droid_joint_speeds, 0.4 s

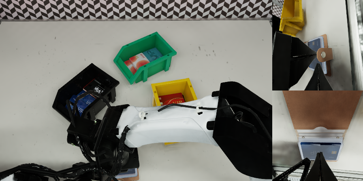R joints 72 114 79 -52 3 65, 121 47 23, 7 2 -100, 12 -99 -1, 0. L joints -89 62 8 5 -33 27, 100 78 23, 56 -53 -64, -76 -1 -65, 0. Camera -122 -3 715, 58 0 -81, 0 -100 0

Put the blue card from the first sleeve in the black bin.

[-0.10, 0.08, 0.06, 0.00, 0.00, -0.11, 1.00, 0.00, 0.00, 0.00, 0.00, 0.00, 0.00, 1.00]
